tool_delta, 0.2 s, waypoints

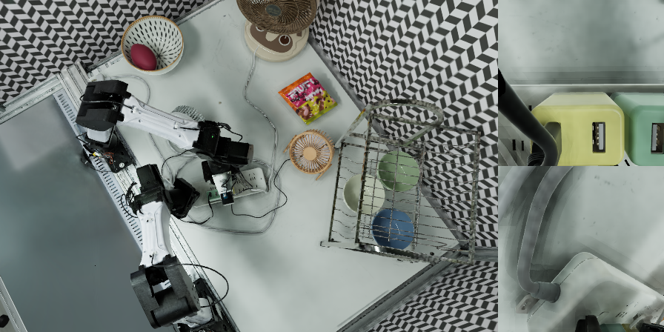R -160 1046 123, 43 88 23, 43 -42 80, 0. L -70 1034 159, 11 92 -38, -97 2 -24, 21. Camera 1089, 0 98 20, 100 0 0

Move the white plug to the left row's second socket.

R496483508507497497500 L495503505500499500489
